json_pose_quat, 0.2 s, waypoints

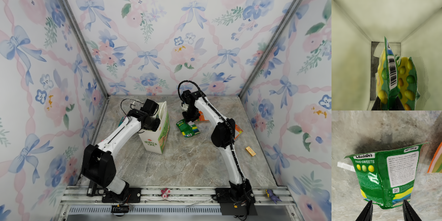R 426 -91 87, 0 1 -100, 37 -93 -1, 43. L 337 135 168, 37 -23 -90, -24 -96 15, 18. Camera -116 78 887, 62 -1 -78, 0 -100 1
{"right": {"position": [0.426, -0.091, 0.087], "rotation": [0.004, -0.982, -0.187, 0.000], "gripper": 0.043}, "left": {"position": [0.337, 0.135, 0.168], "rotation": [0.098, 0.969, -0.102, 0.203], "gripper": 0.018}}

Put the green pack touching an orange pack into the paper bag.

{"right": {"position": [0.427, -0.089, 0.092], "rotation": [0.007, -0.982, -0.188, -0.007], "gripper": 0.044}, "left": {"position": [0.336, 0.142, 0.165], "rotation": [0.084, 0.971, -0.100, 0.198], "gripper": 0.014}}
